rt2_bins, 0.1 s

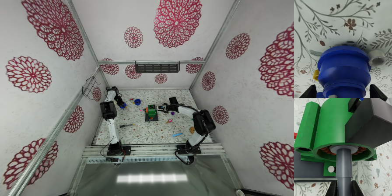R 357 -73 106, 24 77 -59, 91 4 42, 18. L 478 349 58, 12 -23 -97, 86 50 -1, 70. Camera -137 65 878, 65 -1 -76, -2 -100 0

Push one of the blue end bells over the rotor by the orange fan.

0 128 128 128 128 128 128 255 129 128 129 128 128 128 177
